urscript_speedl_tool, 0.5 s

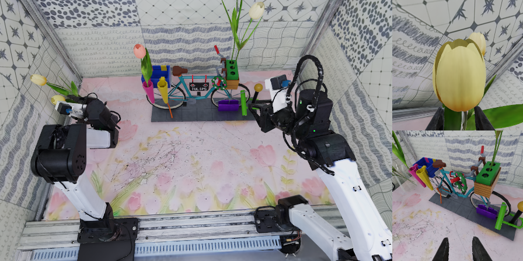R 174 540 410, -54 38 75, 83 16 53, 22. L -467 647 512, -89 -5 45, 39 -58 71, 30. Camera 858, -1 86 51, 100 1 0

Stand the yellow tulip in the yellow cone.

speedl(in_tool([0.000, 0.000, 0.000, 0.00, 0.00, 0.00]), a=5) # right
rq_move(191) # right
speedl(in_tool([0.001, -0.001, 0.003, 0.00, 0.01, 0.00]), a=5) # left
rq_move(164) # left
